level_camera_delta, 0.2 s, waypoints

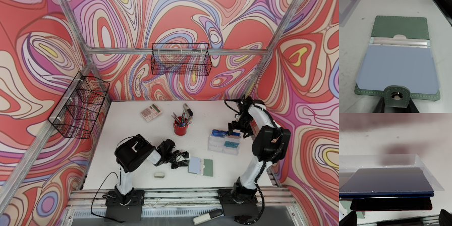R 425 758 442, -3 98 -17, 98 -1 -20, 89. L 110 875 309, 86 51 -9, -9 -2 -100, 21. Camera 888, 0 77 63, 100 -1 0

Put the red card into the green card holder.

R498493498501499500501 L500500500500499500493
